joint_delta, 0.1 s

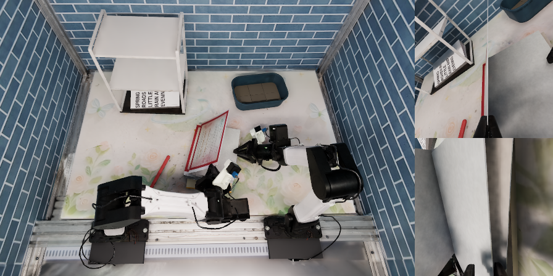R joints 9 97 32 7 -52 42, 285 -129 50, 22 83 -52, -16 -49 -86, 17. L joints -86 105 67 -44 -70 -43, 182 -19 156, 94 2 -34, -20 -79 -58, 2. Camera -123 17 963, 46 -3 -89, -2 -100 2

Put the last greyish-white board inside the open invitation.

R483477500455488461501 L500500500500500500498
